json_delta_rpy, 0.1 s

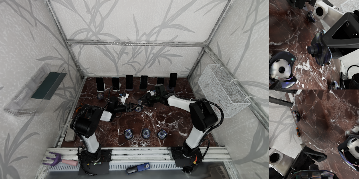R 353 -16 118, 19 84 -51, -32 -44 -84, 43. L 315 40 106, 29 -92 -24, -45 -36 82, 94. Camera -122 76 854, 63 -5 -78, -4 -100 3

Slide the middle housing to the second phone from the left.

{"right": {"position": {"x": 1.0, "y": 0.4, "z": -1.5}, "rotation": {"roll": -3.7, "pitch": 2.0, "yaw": -0.8}, "grip": 0.39}, "left": {"position": {"x": -3.1, "y": 1.3, "z": -2.4}, "rotation": {"roll": 2.3, "pitch": -3.3, "yaw": 0.9}, "grip": 1.00}}
